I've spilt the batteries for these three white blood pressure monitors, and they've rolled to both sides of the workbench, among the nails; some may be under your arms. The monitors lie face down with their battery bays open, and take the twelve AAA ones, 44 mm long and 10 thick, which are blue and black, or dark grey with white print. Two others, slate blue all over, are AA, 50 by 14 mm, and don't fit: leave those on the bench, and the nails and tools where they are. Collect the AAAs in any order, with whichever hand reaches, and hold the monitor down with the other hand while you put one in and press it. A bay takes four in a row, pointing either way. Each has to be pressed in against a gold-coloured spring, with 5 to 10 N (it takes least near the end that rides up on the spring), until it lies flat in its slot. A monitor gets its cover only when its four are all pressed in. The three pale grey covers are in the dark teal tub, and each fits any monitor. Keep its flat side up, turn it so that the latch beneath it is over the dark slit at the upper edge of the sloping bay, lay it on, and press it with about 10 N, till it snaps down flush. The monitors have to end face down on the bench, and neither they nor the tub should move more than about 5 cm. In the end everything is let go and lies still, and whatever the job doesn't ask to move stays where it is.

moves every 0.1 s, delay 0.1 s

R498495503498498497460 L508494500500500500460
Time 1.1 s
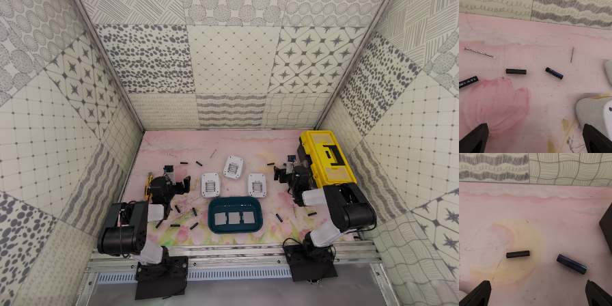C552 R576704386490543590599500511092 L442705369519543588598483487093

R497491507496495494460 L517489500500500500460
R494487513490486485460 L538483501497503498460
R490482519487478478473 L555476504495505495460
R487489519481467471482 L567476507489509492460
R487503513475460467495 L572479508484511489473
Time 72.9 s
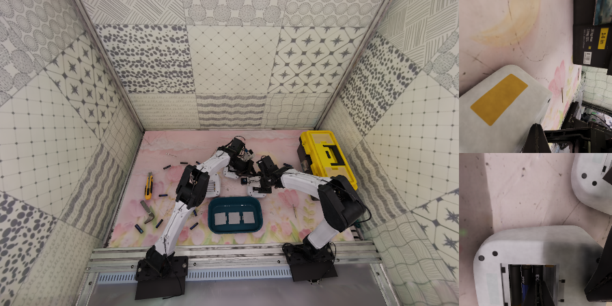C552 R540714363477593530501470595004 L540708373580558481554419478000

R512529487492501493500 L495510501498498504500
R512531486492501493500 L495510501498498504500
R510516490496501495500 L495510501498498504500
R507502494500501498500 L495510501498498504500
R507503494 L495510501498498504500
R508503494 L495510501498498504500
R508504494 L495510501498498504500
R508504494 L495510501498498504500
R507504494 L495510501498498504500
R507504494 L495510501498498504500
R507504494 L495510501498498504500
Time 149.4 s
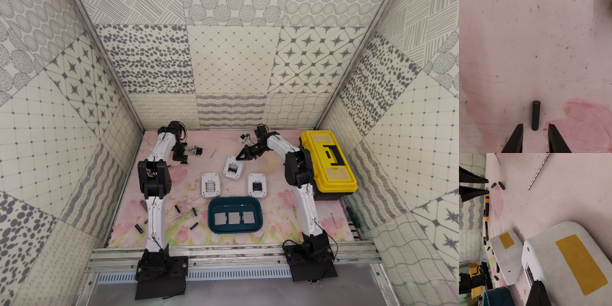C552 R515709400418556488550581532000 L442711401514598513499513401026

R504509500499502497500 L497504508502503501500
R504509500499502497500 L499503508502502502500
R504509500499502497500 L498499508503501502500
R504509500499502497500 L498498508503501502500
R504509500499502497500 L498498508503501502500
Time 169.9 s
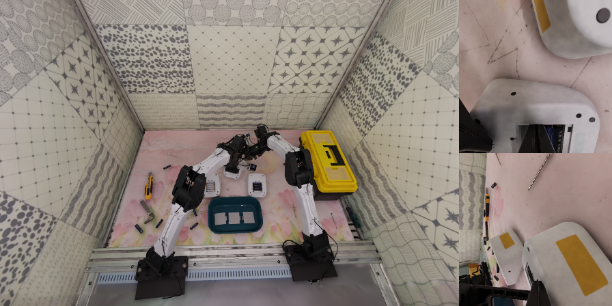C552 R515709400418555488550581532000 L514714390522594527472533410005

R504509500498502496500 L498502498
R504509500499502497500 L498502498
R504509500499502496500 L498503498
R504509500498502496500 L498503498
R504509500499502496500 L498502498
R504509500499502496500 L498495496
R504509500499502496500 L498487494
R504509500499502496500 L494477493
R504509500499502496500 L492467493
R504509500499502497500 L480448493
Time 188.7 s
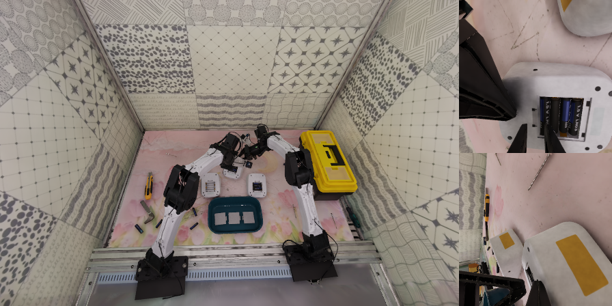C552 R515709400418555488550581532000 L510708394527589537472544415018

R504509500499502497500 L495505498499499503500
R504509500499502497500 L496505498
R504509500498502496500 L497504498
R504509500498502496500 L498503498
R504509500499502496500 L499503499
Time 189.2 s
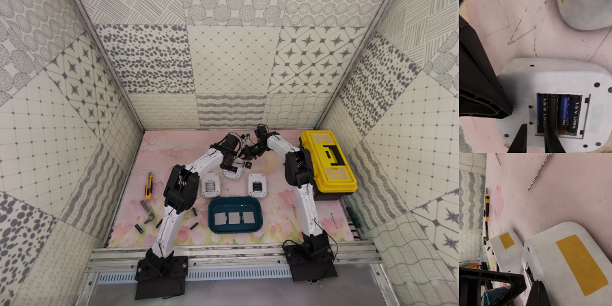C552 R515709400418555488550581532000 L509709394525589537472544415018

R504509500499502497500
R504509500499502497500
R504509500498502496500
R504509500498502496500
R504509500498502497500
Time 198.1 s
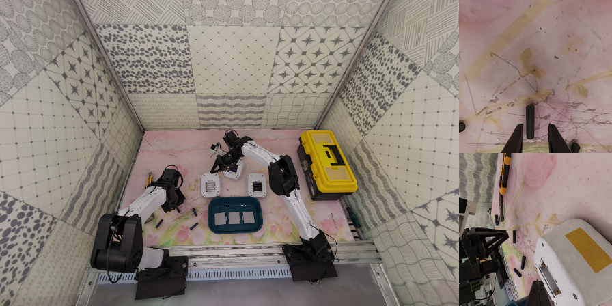C552 R482702374425557466544581540000 L440716337494598518579494561026

R499522504 L501521495492501501500
R499522504 L500520494493500501500
R500522503 L500517495494500501500
R500523502 L501515495495500500500
R501523502 L501511496496500500495
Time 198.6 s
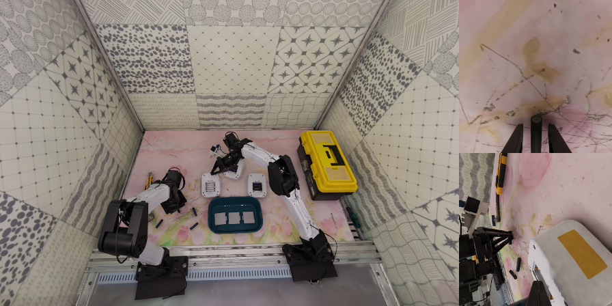C552 R482706374425557467543581541000 L440722335493599509580500561026

R501522502 L501508497497500500495
R501521501 L500508496497500501476
R500519501 L499508495497500501478
R500516502 L499508495497500501491
R500515502 L499508495497500501492
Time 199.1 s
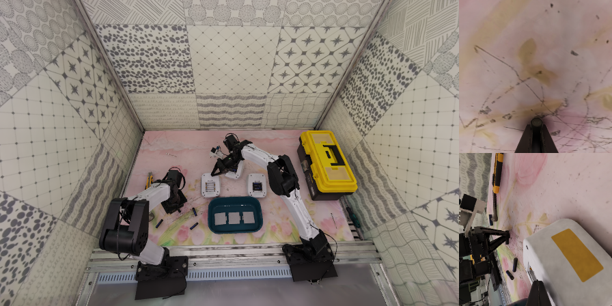C552 R482708374425557467543581541000 L440722335494599509580499561009

R500515502 L499508494497500501492
R500515502 L499498499502500501492
R500515501 L500490503506500500492
R500514501 L503480505506506499492
R501512500 L506471505505513498492
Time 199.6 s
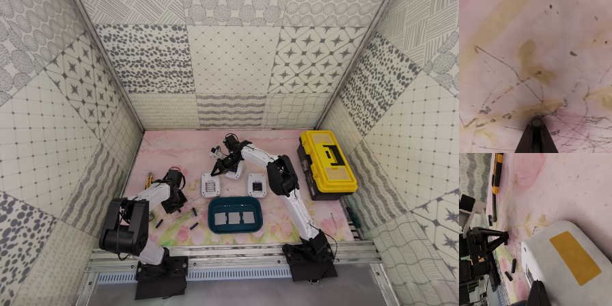C552 R482709374424556467542581541000 L440722336494599510580499560009

R501511500 L517469509504527497492
R502511501 L528470513504538496492
R502510501499501497500 L538475515505550495492
R502509501500501497500 L544478516506559494492
R503509501500501496500 L547481517509565494492
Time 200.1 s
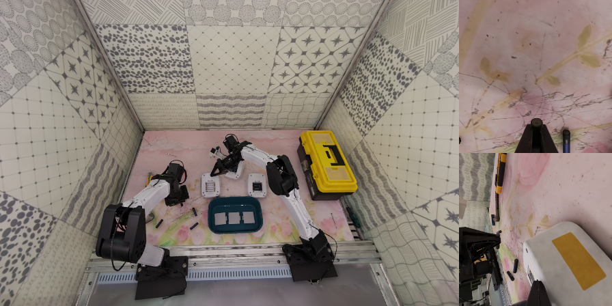C552 R481709374423554466540582541000 L447712341503599517596493527009

R503509501500501496500 L548484519512569495492
R503509501500501496500 L550487519516572495492
R503509501500501497500 L551487521520573495492
R503509501500501497500 L552485524525571495492
R503509501500501497500 L552484525528569495492
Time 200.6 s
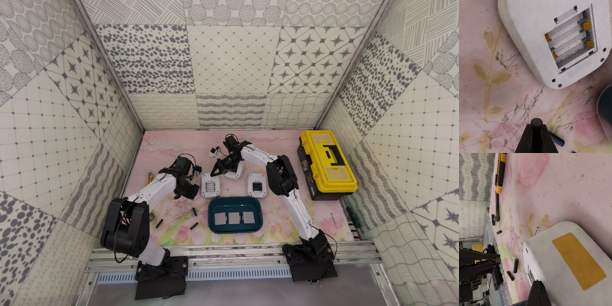C552 R481709374423554465540582540000 L463708348524595518584489447009

R503509501500501497500 L550484525530564495492
R503509501500501497500 L547484524530560495492
R503509501500501497500 L541486521528551495492
R503509501500501497500 L537487519526543495492
R503509501500501497500 L527494513517529495491
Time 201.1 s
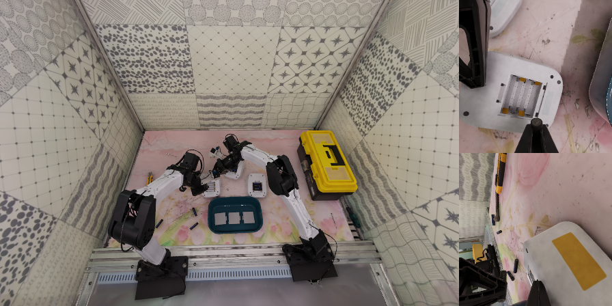C552 R481709374423554465540582540000 L477705355541589521529509405009

R503509501500501497500 L520500509510518496491
R503509501500501497500 L514502506505510496491
R503509501500501497500 L512502504502507496491
R503509501500501497500 L511498503502505496491
R503509501500501497500 L511496503502504496491
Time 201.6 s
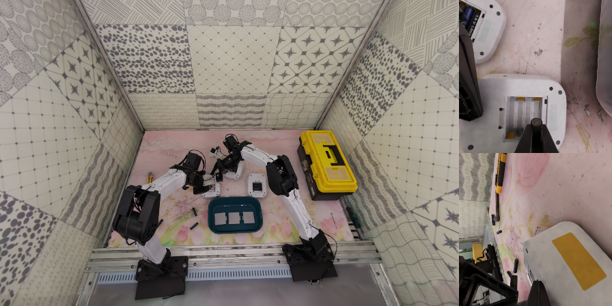C552 R481709374423554465540582540000 L480708357545587520511516402009

R503509501500501497500 L510493503502503495491
R503509501500501497500 L510493503502503495491
R503509501500501497500 L510493503502502495491
R503509501500501497500 L510493503502502495491
R503509501500501497500 L509494503502502496491
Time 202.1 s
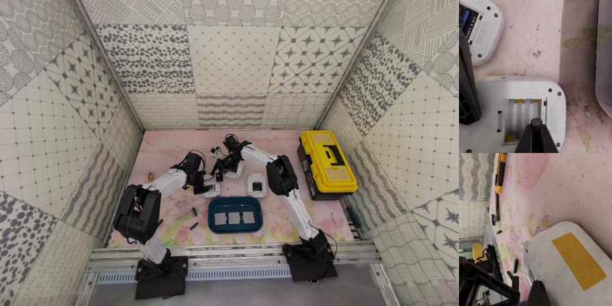C552 R481709374423554465540582540000 L481708357546587519510516402009

R503509501500501497500 L507495502502501497491
R503509501500501497500 L504497501
R503509501500501497500
R503509501500501497500
R503509501500501497500
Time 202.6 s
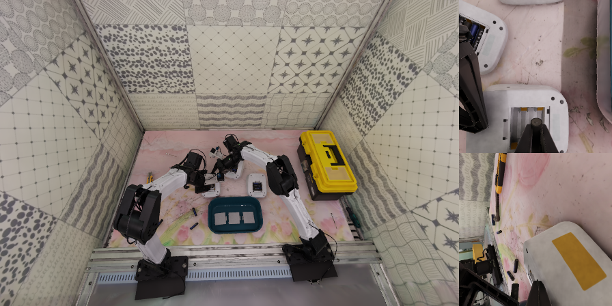C552 R481709374423554465540582540000 L483707358549585520509518402009

R503509501500501497500
R503509501500501497500
R503509501500501497500
R503509501500501497500
R503509501500501497500
R503509501500501497500
R503509501500501497500
R503509501500501497500 L499508499500503502491
R503509501500501497500 L499514500501506503491
R503509501500501497500 L499518500501508504491
R503509501500501497500 L499519500501508504491
R503509501500501497500 L498519498499506504491
R503509501500501497500 L498517498498504503491
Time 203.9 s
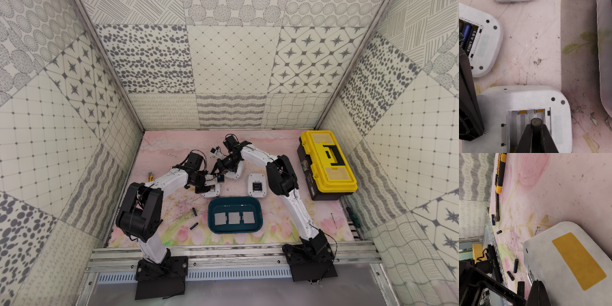C552 R481709374423554465540582540000 L483709359549585519503520402010

R503509501500501497500 L498517497497503503491
R503509501500501497500 L498516497497502503491
R503509501500501497500 L498514498497502503491
R503509501500501497500 L498512498498501502491
R503509501500501497500 L498511498498501502491
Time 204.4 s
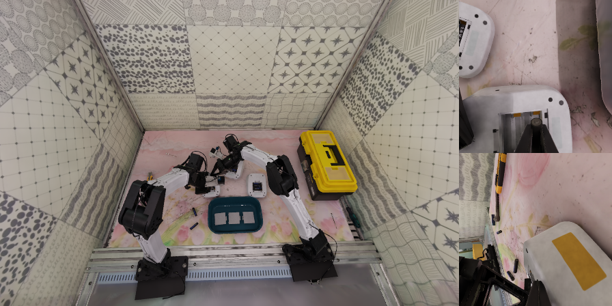C552 R481709374423554465540582540000 L483712358548586516501518402010

R503509501500501497500 L497509499499501503491
R503509501500501497500 L496509498498501503491
R503509501500501497500 L494509498499500504491
R503509501500501497500 L495509498498500504491
R503509501500501497500 L495509498498500504491
R503509501500501497500 L495508498498500504491
R503509501500501497500 L496508498498500503491
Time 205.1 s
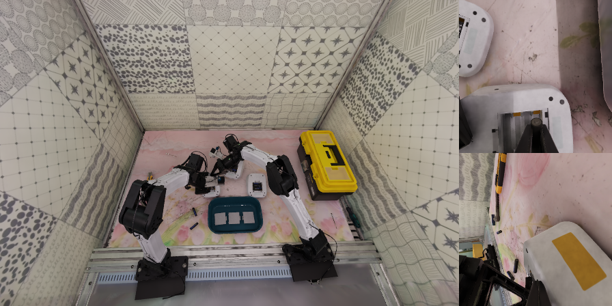C552 R481709374423554465540582540000 L483713358547587517501518402010

R503509501500501497500 L496508497498501503491
R503509501500501497500 L497507497498501503491
R503509501500501497500 L497506497
R503509501500501497500 L498503499
R503509501500501497500
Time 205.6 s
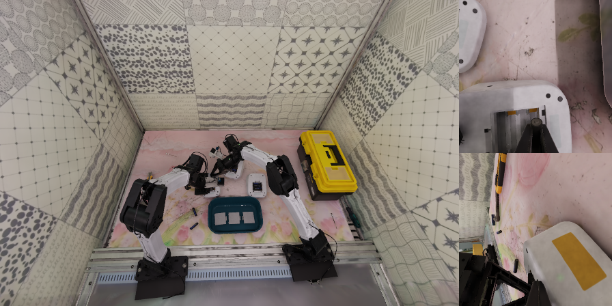C552 R481709374423554465540582540000 L482714358545588515500517401010

R503509501500501497500
R503509501500501497500
R503509501500501497500
R503509501500501497500
R503509501500501497500 L500499500500499500514
R503509501500501497500 L500499501500499500509
R503509501500501497500 L500499500500500500507
